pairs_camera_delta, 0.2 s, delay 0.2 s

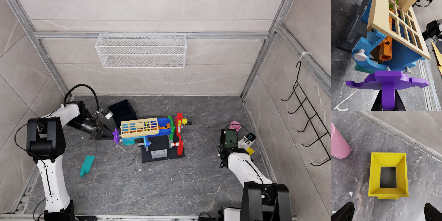R 341 202 856, 57 17 81, 56 63 -53, 89. L -254 124 873, 90 41 17, 10 19 -98, 12. Camera 873, 0 -65 -76

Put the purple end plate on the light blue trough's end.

R: position x=+0 y=+0 z=+0 grip=+1 | L: position x=+5 y=-8 z=+3 rotation rx=+5.2 ry=-0.2 rz=-0.1 grip=-12
